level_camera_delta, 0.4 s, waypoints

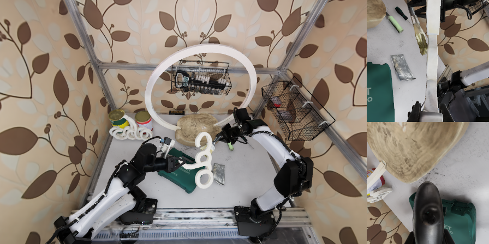R 236 705 505, -51 81 28, 57 56 -60, 25. L 21 649 322, 91 31 28, 42 -74 -53, 17. Camera 909, 3 75 66, 100 -4 0

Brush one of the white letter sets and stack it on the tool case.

R507435577497498500496 L500502500500499501483
